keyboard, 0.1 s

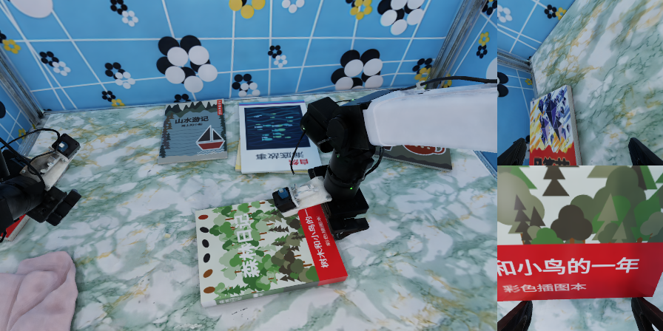R 143 510 313, -1 100 1, -17 -2 99, 93. L -399 447 361, -20 60 78, 72 63 -30, 93. Camera 542, -2 76 65, 100 3 0

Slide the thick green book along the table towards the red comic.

R> a9 L> a11 r1 s4 e1 j2
